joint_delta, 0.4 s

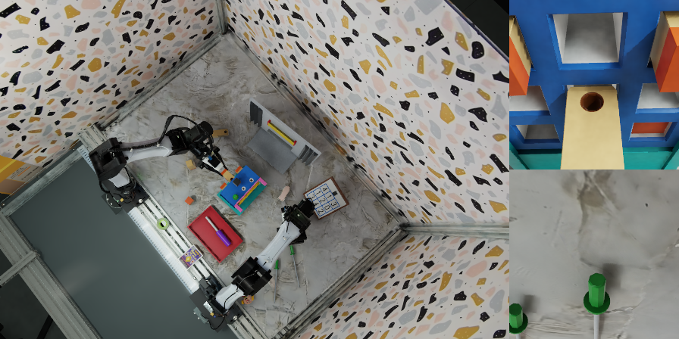R joints 8 125 103 -84 19 -50, 359 -313 77, -21 -36 -91, 87 -50 -1, 35. L joints -16 98 57 -9 57 45, 334 68 144, 12 -90 -41, -99 -13 -1, 25. Camera 289 -169 1508, 10 12 -99, 76 -65 0

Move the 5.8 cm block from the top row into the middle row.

R500500500500500500501 L480512509525488473475
